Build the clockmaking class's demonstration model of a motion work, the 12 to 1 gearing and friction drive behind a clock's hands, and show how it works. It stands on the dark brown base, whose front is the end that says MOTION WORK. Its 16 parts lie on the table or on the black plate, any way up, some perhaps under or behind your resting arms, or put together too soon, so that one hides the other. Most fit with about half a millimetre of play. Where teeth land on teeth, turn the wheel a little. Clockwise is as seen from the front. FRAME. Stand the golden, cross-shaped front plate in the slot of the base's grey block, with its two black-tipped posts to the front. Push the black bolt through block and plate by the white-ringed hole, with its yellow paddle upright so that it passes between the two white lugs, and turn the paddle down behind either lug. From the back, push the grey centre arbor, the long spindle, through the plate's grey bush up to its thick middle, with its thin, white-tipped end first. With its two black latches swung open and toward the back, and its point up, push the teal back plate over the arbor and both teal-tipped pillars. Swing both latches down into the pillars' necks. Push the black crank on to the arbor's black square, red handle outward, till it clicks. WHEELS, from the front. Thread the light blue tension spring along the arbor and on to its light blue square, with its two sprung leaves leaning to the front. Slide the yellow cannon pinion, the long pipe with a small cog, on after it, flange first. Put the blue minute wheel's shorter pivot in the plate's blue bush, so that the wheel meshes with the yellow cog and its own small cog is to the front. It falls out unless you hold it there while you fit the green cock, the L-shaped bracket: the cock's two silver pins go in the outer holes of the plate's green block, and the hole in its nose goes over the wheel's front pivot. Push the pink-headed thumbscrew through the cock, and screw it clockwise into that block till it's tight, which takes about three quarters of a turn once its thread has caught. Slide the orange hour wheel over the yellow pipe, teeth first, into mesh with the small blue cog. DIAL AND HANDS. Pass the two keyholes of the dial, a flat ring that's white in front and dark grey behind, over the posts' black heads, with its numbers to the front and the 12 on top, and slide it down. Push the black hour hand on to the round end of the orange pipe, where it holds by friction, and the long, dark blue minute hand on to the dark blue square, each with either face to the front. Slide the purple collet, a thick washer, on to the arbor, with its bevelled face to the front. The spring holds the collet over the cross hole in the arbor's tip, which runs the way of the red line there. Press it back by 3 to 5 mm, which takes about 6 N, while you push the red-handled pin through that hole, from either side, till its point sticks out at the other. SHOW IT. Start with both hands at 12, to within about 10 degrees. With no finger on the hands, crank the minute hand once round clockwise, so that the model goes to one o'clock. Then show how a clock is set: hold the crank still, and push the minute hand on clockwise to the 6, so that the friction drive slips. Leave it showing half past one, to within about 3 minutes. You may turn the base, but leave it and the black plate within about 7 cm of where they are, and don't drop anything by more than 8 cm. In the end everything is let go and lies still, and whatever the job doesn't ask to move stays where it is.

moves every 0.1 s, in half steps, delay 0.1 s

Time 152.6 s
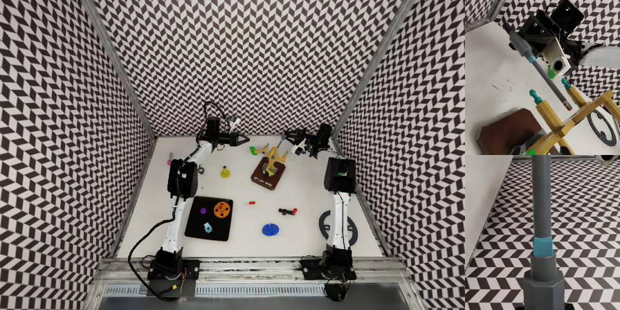C551 R567680433404502528498400500022 L517672414599514506514436425024

R498504498
hold
R498496500
R498496498
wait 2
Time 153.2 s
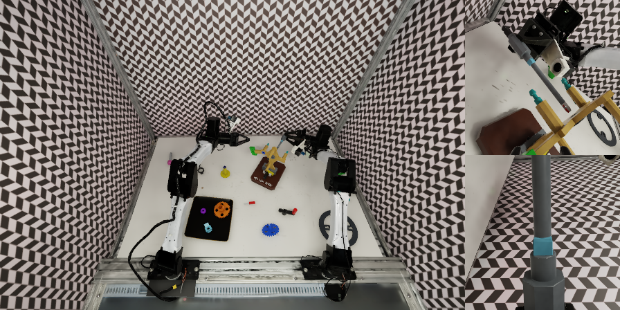C551 R566681433404502528498400501022 L517672414599514506514436425024

R498496500
R498496500
R498496500
R498496500
R498496500
hold
R498496498
R496494496
R498494496
R498494498
R496492498
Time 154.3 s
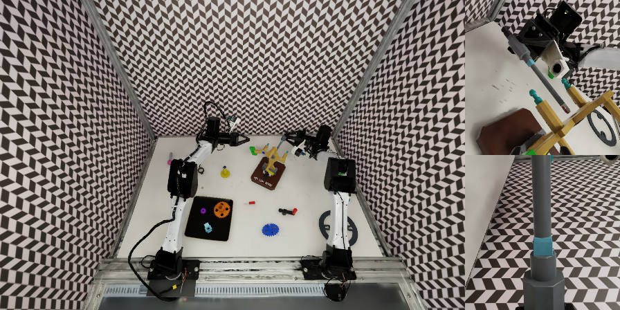C551 R566682432404502528498400501022 L517672414599514506514436425024

R498490498
R498490498
R498490498
R498492498
R498496498
hold
